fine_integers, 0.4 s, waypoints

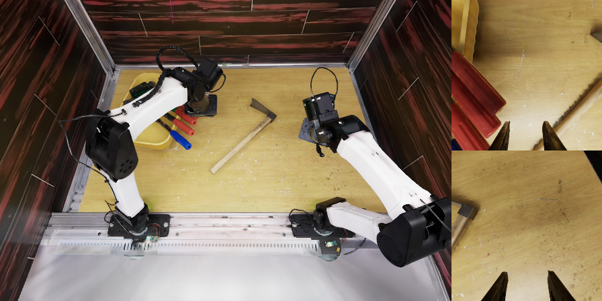R 265 -277 163, 55 -20 -81, -34 -94 0, 39. L 357 88 155, 37 -5 -93, -5 -100 3, 34. Camera -169 -1 829, 48 2 -88, 0 -100 -2
26467,-27706,16326,28509,-4922,9227,3938,35689,8760,15450,30420,-607,5893,3353

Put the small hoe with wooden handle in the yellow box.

24007,-32491,17663,29632,-1473,9189,4064,35428,1604,13421,28727,-5151,7040,4270
